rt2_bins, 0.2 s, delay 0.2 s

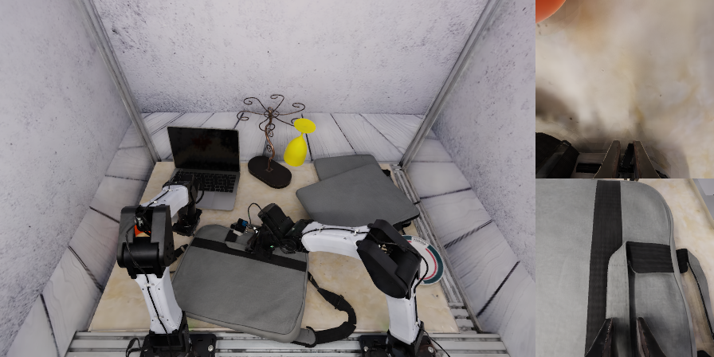R 286 119 67, 17 66 -74, 97 -25 -1, 19. L 357 345 37, 2 17 -99, 97 -24 -2, 10. Camera -128 63 876, 66 0 -75, 0 -100 1

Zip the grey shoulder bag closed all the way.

0 128 128 128 128 127 135 222 140 123 129 125 129 102 255
